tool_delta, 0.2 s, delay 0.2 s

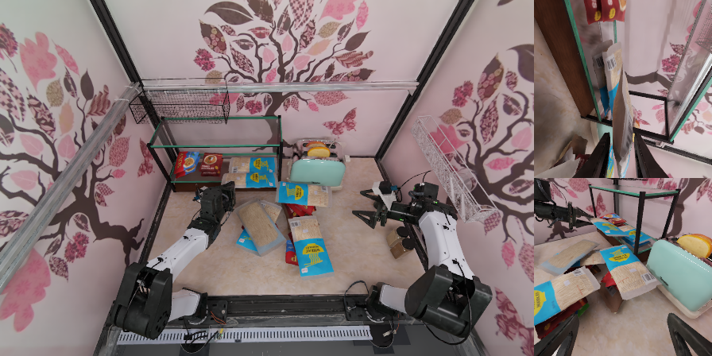R 319 633 410, -81 32 50, 52 0 85, 92. L -145 678 518, 21 29 93, 2 -96 29, 24. Camera 883, -1 77 64, 100 1 0

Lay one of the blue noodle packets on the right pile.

R500500500 L507507559499496501497
